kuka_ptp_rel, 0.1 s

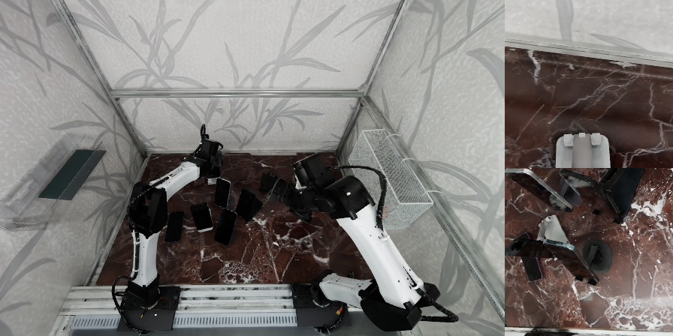R joints 32 69 95 -82 -8 56, 204 -151 333, 39 42 -82, -27 -80 -54, 93. L joints -23 123 100 -19 -24 -21, 563 139 157, 78 11 -61, 15 -99 2, 71. Camera -123 -57 890, 64 -1 -76, -1 -100 0

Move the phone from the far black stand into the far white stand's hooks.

R: GRIP(94.0)
L: PTP_REL {A1 -0.07, A2 0.15, A3 -0.65, A4 0.42, A5 0.13, A6 -0.15}
L: GRIP(55.7)
